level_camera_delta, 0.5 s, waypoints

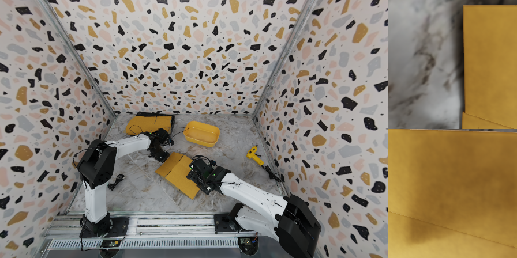R 27 711 242, -28 92 27, 77 39 -51, 81. L -174 779 390, 16 99 2, 82 -12 -56, 0. Camera 791, 1 77 64, 100 -2 0

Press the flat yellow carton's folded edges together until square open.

R461458531501499499499 L501498494475506467500
